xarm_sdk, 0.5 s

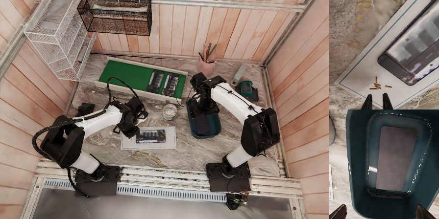R 248 -191 116, -1 -1 -100, 19 -98 0, 86. L 190 161 44, -1 2 -100, -75 -67 -1, 13. Camera -151 0 942, 46 -2 -89, -3 -100 0
right.set_servo_cartesian([247.8, -190.6, 116.0, 179.8, 0.6, 10.8])
right.set_gripper_position(784)
left.set_servo_cartesian([190.1, 161.1, 43.7, -179.6, 0.9, -48.2])
left.set_gripper_position(123)

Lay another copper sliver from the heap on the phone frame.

right.set_servo_cartesian([246.4, -208.6, 107.1, 179.8, 0.8, 4.8])
right.set_gripper_position(792)
left.set_servo_cartesian([190.0, 161.1, 43.6, -179.6, 0.9, -48.1])
left.set_gripper_position(116)
